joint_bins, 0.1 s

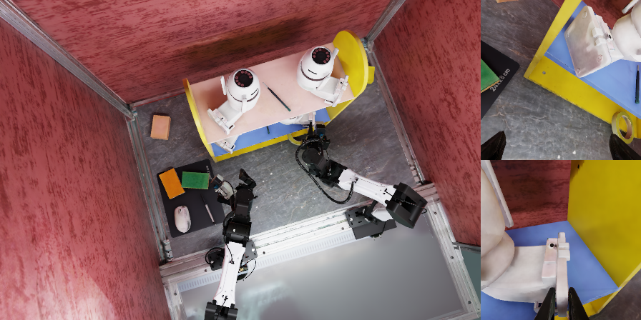R joints 41 94 52 13 55 24, 400 -142 194, 92 -30 -26, -30 -95 3, 10. L joints -28 56 40 -25 -18 -54, 289 209 187, 78 -6 -63, 33 -81 49, 91. Camera 186 209 1328, 14 -4 -99, -29 -96 0

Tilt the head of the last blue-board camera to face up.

128 130 132 124 130 130 0 139 137 135 118 134 125 254
